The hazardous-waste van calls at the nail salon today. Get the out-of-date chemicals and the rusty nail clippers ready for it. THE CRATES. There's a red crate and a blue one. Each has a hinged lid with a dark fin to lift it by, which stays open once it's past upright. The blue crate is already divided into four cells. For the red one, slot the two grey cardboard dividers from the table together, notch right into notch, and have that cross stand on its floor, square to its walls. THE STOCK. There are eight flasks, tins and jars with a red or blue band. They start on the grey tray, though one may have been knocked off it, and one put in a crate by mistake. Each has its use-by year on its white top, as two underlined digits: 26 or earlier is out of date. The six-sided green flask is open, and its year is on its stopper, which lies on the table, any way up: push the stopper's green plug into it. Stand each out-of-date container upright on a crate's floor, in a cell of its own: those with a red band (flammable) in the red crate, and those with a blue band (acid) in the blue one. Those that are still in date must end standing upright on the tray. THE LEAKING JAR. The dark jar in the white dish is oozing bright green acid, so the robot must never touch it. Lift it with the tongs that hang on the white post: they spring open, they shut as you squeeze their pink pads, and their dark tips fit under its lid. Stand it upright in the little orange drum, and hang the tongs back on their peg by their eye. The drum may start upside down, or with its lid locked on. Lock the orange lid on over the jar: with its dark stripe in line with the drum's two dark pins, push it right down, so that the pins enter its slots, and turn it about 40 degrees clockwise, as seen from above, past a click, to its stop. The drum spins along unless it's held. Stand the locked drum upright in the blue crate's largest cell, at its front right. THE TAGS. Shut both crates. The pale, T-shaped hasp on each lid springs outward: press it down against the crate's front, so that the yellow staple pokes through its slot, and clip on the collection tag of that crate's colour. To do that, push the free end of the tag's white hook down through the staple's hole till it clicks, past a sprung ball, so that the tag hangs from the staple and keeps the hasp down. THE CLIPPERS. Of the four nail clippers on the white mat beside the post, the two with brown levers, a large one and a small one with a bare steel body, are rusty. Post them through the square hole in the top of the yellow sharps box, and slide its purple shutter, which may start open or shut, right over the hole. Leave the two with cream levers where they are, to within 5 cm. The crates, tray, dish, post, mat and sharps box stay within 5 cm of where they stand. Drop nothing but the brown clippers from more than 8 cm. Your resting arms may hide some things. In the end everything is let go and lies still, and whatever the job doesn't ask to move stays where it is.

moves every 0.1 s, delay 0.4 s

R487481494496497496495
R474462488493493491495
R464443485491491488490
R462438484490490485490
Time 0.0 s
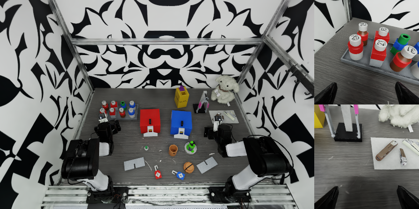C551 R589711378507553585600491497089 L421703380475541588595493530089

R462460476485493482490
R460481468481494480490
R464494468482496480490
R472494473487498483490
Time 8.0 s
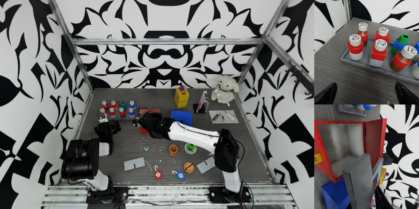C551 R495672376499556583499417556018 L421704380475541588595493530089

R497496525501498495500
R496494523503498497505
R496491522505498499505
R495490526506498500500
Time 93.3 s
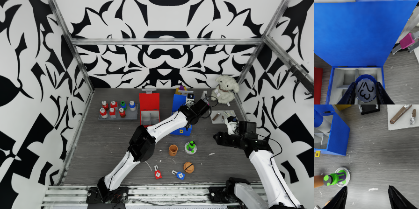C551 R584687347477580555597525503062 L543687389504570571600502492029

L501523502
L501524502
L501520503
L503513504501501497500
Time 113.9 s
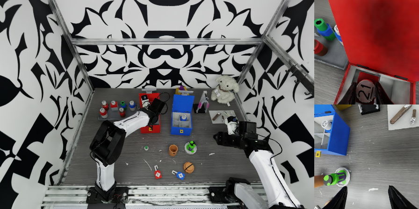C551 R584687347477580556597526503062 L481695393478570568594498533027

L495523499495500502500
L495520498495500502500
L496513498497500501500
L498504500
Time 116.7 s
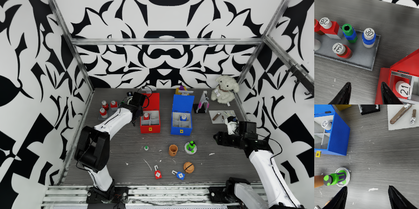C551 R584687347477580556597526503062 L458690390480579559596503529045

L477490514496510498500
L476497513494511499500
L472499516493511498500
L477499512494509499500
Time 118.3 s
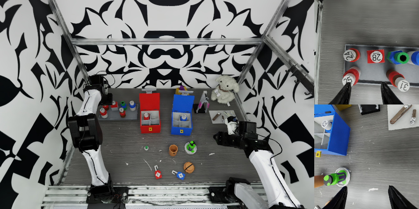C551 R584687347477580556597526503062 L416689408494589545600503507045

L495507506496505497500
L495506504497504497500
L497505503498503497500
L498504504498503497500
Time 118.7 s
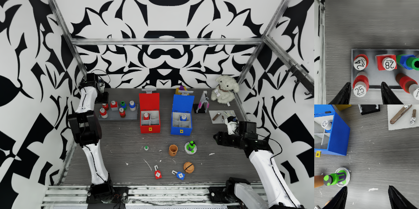C551 R584687347477580556597526503062 L410691412496591542600503503045

L498503506498503497500
L498503507498503498500
L500504503498503497500
L502504500498502497500
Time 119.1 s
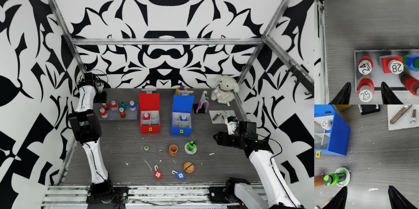C551 R584687347477580556597526503062 L407693413497592539600503501045

L504503499499502497500
L504501501499502497500
L504501501
L504502502
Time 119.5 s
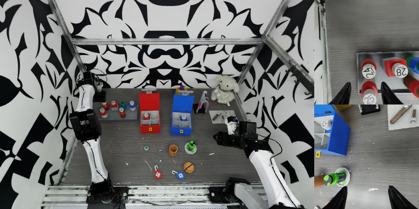C551 R584687347477580556597526503062 L405693415497592538600503499045

L503502501
L502502500
hold
hold
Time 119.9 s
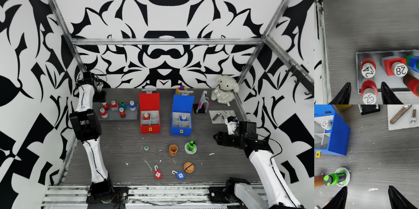C551 R584687347477580556597526503062 L405693415499593538600502498045

hold
hold
hold
hold
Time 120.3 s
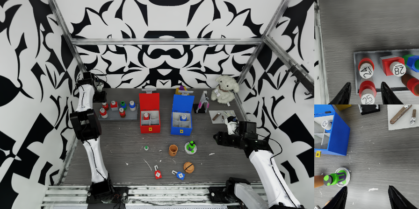C551 R584687347477580556597526503062 L406694414501593537600500498045

L500508503
L500515506
L500519507
L500521507
L501519506
L501516506
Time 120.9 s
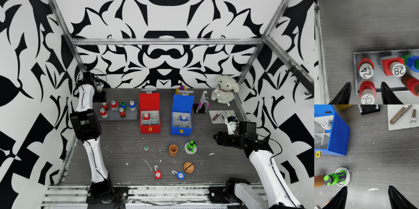C551 R584687347477580556597526503062 L406694415501593537600500497045

L501512505
L501511504
L501512503
L501514504
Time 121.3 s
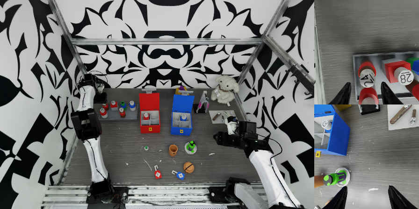C551 R584687347477580556597526503062 L405699416501593537600500497045

L502515503
L502513502
L502509501
L501506501
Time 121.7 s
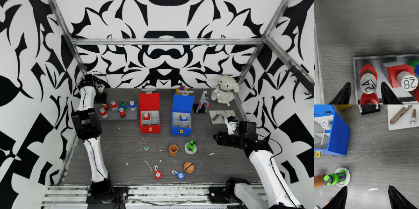C551 R584687347477580556597526503062 L405700418501593538600500497045

L501506500
L501506500500499501495
L501506500500499500495
L501504500500499501490
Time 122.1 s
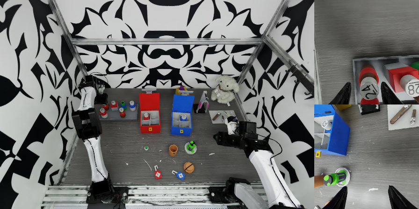C551 R584687347477580556597526503062 L405702418501593538600500497045

L501499501501499501490
L500498501501499501490
L501497500501499501490
L501496500501500501490
L501496500501500501490
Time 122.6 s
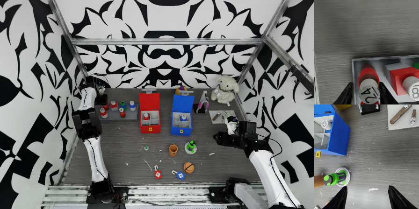C551 R584687347477580556597526503062 L405704418501593537600500498035

L501496500501500500495
L501496500500500500495
L501496500500500500495
L500496500500500500505
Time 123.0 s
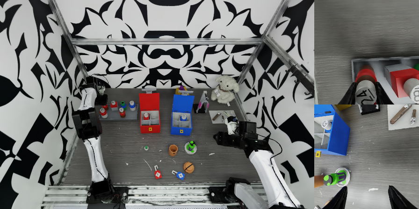C551 R584687347477580556597526503062 L405705418501593537600500498027

L500496500
L500496500
L500496500
L500496500
L500496501
L500497502
L499498502
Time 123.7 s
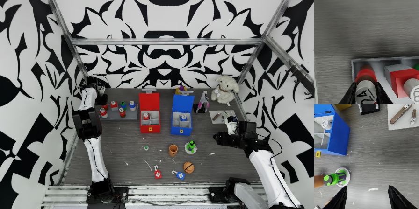C551 R584687347477580556597526503062 L405705418500593537600500498027

hold
hold
L502480499501501500500
L505461497
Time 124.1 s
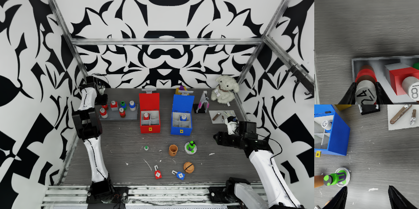C551 R584687347477580556597526503062 L405704418500593537600500498027

L511451492501504500500
L517454486499506500500
L525465476496507499500
L529465474496508499500
L534463474498507499500
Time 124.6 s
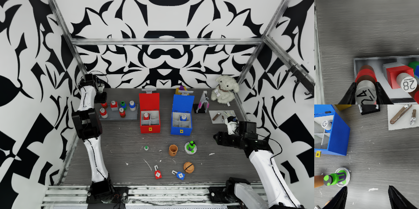C551 R584687347477580556597526503062 L405697419500592539600501498027

L536463476500507500500
L540469477500505500500
L541479476499503500500
L527491482
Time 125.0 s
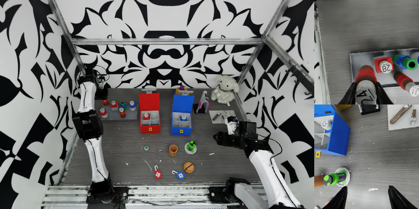C551 R584687347477580556597526503062 L412687415502593537600501494027

L525494483
L526493484499499499500
L519494487
L527488487
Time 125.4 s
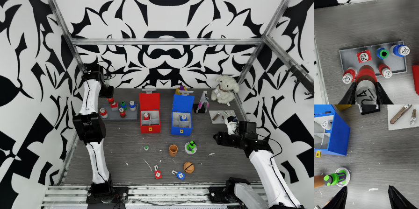C551 R584687347477580556597526503062 L425676409504592538599501487027

L530486486
L522490487
L526489486500499500500
L527489484
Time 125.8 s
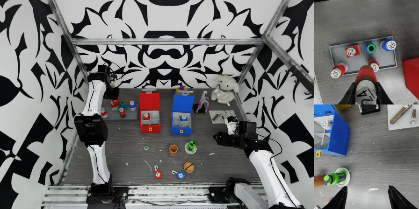C551 R584687347477580556597526503062 L433675405505593536599500486027

L519493485
L524491483499499500500
L527490481
L519493484
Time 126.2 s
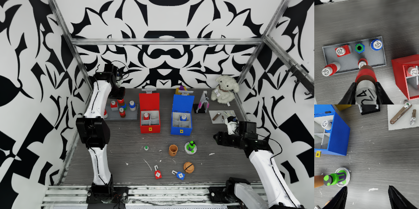C551 R584687347477580556597526503062 L443671402506592538599500485027

L524493482498500501500
L526492482
L518494485
L524489484
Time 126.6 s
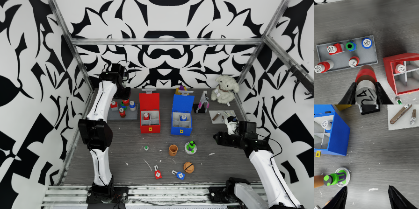C551 R584687347477580556597526503062 L452668399506592538599500484027

L526484484
L517485487
L523484486
L524486484500498500500
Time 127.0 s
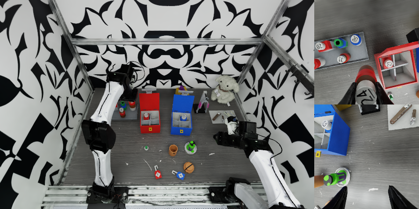C551 R584687347477580556597526503062 L461667395506593535598500483027

L517489488
L523491486
L525495485498498502500
L518497489498498502500
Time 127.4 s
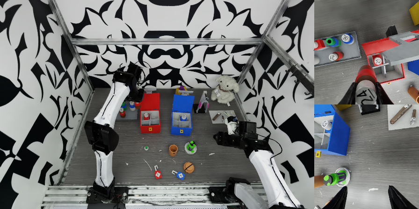C551 R584687347477580556597526503062 L470663391507593536598500482027

L524503489497499502500
L525510489495498503500
L530519489496496504500
L536525488496496503500
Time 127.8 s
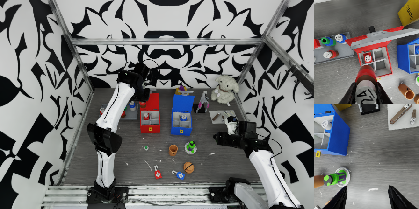C551 R584687347477580556597526503062 L479656387509592539598499481027

L528532489496496503500
L520534495498497503500
L508537502500497502500
L501530505503498500500
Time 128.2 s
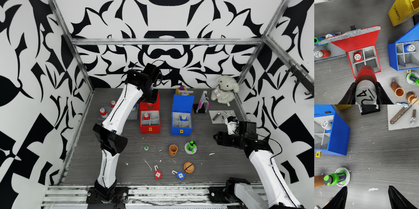C551 R584687347477580556597526503062 L489656382509592538598498481027

L498519507506499498500
L499505509508499497500
L500503510507499498500
L499506509506500499500
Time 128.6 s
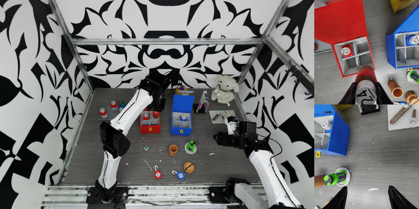C551 R584687347477580556597526503062 L496670378504595530598502481027

L497510506504500500500
L495510503
L496507504503500500500
L496504504504500500500
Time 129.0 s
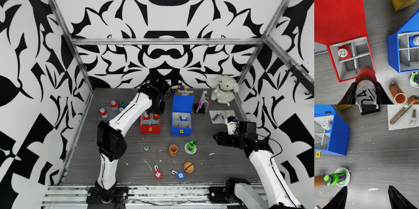C551 R584687347477580556597526503062 L497674379506594533598500481027

L495504504503500500500
L495506503
L495504503
L494502502
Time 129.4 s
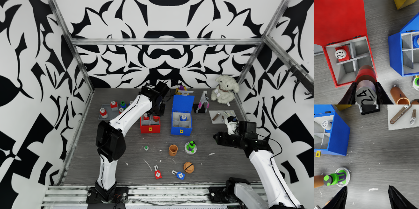C551 R584687347477580556597526503062 L497679379506594534598500481027

L494499502
L494498502
L494498502
L494498501
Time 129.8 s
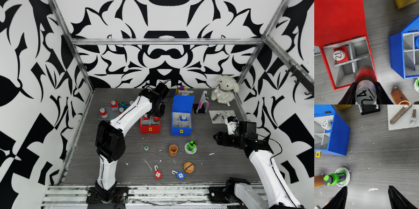C551 R584687347477580556597526503062 L497681379506594534598500481027

L495498501
L497498501
L498500501
L498501501
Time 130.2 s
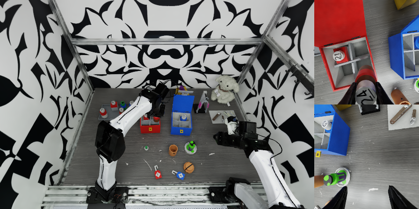C551 R584687347477580556597526503062 L497681379507594535598500481027

hold
hold
hold
L497506500
